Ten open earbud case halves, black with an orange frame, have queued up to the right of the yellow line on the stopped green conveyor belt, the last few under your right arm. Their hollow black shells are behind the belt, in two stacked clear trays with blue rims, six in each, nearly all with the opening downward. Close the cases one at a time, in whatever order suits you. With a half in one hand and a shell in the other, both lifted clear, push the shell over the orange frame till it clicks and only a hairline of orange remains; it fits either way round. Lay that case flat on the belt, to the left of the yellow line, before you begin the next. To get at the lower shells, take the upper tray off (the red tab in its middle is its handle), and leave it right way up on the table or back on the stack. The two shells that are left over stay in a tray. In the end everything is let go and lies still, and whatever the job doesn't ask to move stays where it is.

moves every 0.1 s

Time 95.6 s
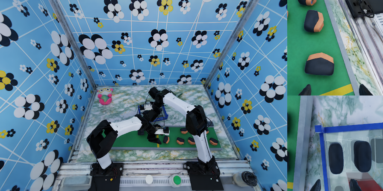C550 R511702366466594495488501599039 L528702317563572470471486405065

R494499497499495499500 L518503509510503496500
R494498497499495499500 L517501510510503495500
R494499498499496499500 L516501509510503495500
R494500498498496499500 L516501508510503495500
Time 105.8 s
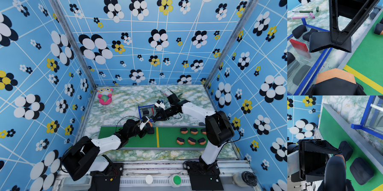C550 R516688348414547479541587528024 L506697341574543551557498418052

R500502500
hold
R500502500499500501490 L502497502
R499502499 L503494503501500500490
R499502498 L503494503
R499502498 L504492505502500499490
L506491506
R500502499 L506491506
R500502499 L507489507
R500502499 L508488508502501499490
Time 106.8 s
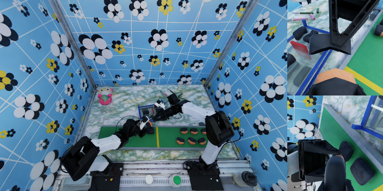C550 R516688348414547480540587528024 L507696342575542552558498418052

R500503498 L508489508
R500503498 L507492507
R501503498 L505496505
L504498504
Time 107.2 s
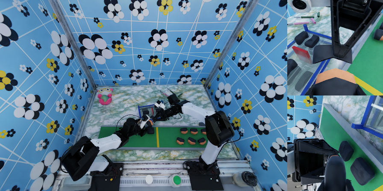C550 R516688348414546479540587527024 L508694343575540552557499418052

L504499504
L504499504
L503499503
L502501501
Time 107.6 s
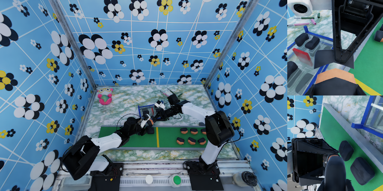C550 R516689348414546479540587527024 L509693344575540552557499418052

hold
hold
hold
hold
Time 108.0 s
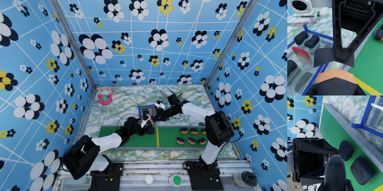C550 R516689348414546479540587527024 L509694344575541552557499418052

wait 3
L501498502501500499490
L502496503
L503495504
L504493504502500498490
L503493504
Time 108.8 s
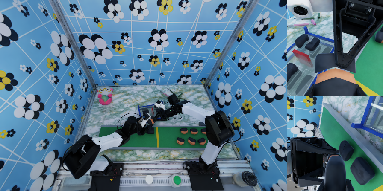C550 R516689348414546479540587527024 L509693345575540552557499418052

L503495503
L504494504
L504495504502500499490
L505496504504500494490
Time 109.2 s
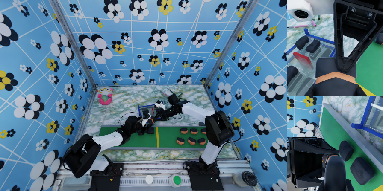C550 R517689348414546479540587527024 L510692346575539552557499418052

L506497504506499489490
L507496504508499486490
R498500498 L506496503508499486490
R497499497 L504494501506499489490
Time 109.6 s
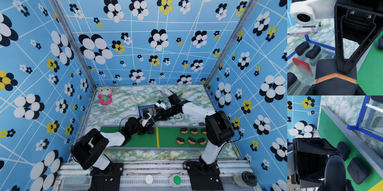C550 R518689349414548481542587527024 L512693348578530555557500418052

R497497496 L503492500504500491490
R496496495499498502490 L502491498502500493490
R496496495499498502490 L501491498502500494490
R496496495499498502490 L501491498502500495490
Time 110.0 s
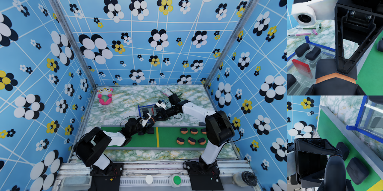C550 R518689349414548482542586527024 L513693348579528555558499418052

R496496495499498502490 L501491499502500495490
R496497496 L501491499502500496490
R497497497 L502492500502500496490
R498498497 L501493500502500497490
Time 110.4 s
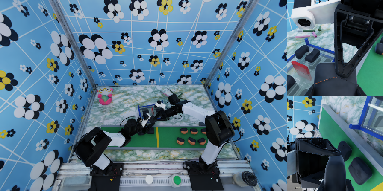C550 R517689348414547480541587527024 L513692347580525555557498418052

L501496501
L501496501
L501496501
L501496501
L501497501
L501497501
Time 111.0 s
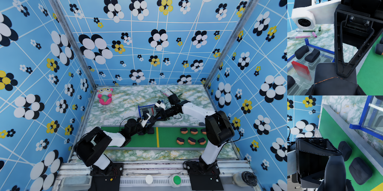C550 R517689348414547480541587527024 L513692347580524555557498418052

L501497501
L501496501
L501497501
L501497501
R500499500500500501516 L501496501
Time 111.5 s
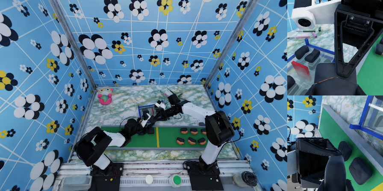C550 R517689348414546480541587527026 L513692347580524555557498418052

R500499500500500500516 L501497501
R500500501500500500511 L501498500
R506504509502503497500 L499505500498500502490
R508506513503504496500 L499508499497500503490
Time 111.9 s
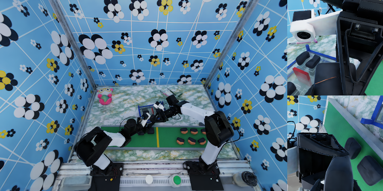C550 R515687345413543475536589526038 L514689348581519556557499418052

R508506512503504496500 L498509499497500504490
R508504512503504497500 L498509499497499504490
R507502510503502497500 L498508499497500503490
R510496511503501498500 L499504500
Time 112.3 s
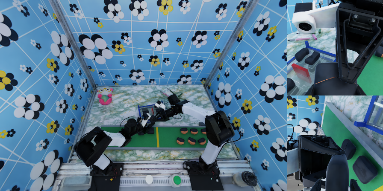C550 R517687347413544478538589526038 L513691348580523556557498418052

R514492513502501498500 L499501500
R519493513501504491500
R523496508498507483500 L500498500
R525501500497510477528 L501501493500506505490
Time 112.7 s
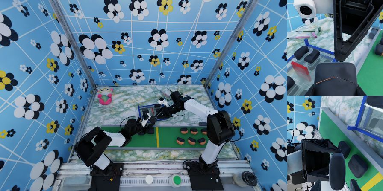C550 R522685352416551482546585525045 L513692347580525555557498418052

R528502495498512474528 L502504485499512511490
R530501491499514473515 L502507475498517516490
R531500489500515473500 L500512468496520519490
R532506485500516473500 L496520461493521521490
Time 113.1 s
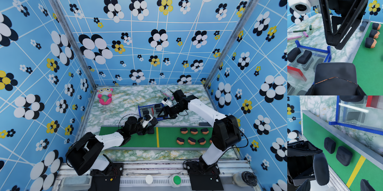C550 R530685350428569491567572518067 L514690342583533544546504411052

R533512482500518473500 L493525456491522523490
R532516478500518473500 L491527452490523523490
R531515478502519473500 L490526451490523523490
R532516478504520474500 L489528449489524523490
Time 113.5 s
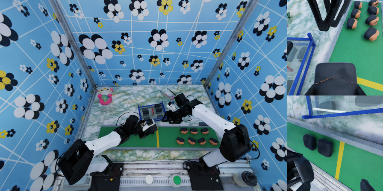C550 R538688342446584500584554508067 L512693332581552527527506404052

R533517478505521474500 L488529448489524523490
R535518478506522475500 L488531452489522521490
R535518480507522475500 L488531456490521519490
R536519480508523475500 L490531468492515513490
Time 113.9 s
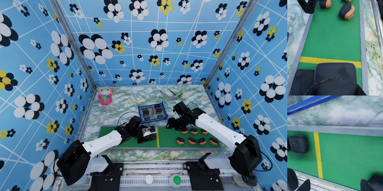C550 R546694332468594510594533496067 L510698321574567508508503400052

R537520480510523476500 L492532478493510509490
R538519480510523477500 L494532485494507505490
R536517484511522480500 L495531487495505503490
R532513490511520482500 L496529488496504502490
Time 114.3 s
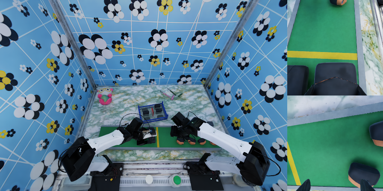C550 R553700323489598519598514483067 L509705319570571503504501400052

R529510493510518485500 L497522490496503501490
R526507496509515487500 L499516491497503500490
R523505497509513489500 L499514491497503500490
R520504498508510491500 L498514490497503501490
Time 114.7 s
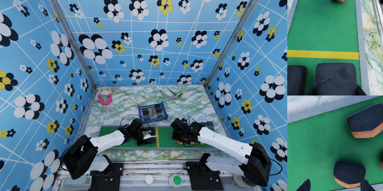C550 R558703320501597524596506473067 L510707319571571504504502400052

R518504498508509492500 L497515489496503501490
R517503499508508492500 L496515489496503501490
R516503499507507492500 L496516489495503502490
R516502499507507492500 L496516489495503502490
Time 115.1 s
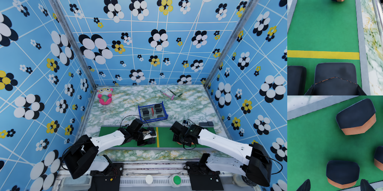C550 R560705319506596526595502469067 L510708319571571503503502400052

R515502500507506493500 L496515489496503502490
R514500501506505494500 L496513489496503501490
R512499503506504495500 L496512489496503501490
R511498504505504495500 L496513489496503501490
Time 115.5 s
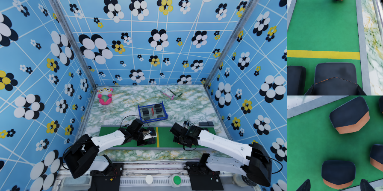C550 R561705318509596527594501467067 L510708319571571503503502400052

R510499504505503495500 L496512489496503501490
R510499504505503496500 L496511490496503501490
R508499503504502496500 L498506494497502501490
R506499502503501497500 L500502497
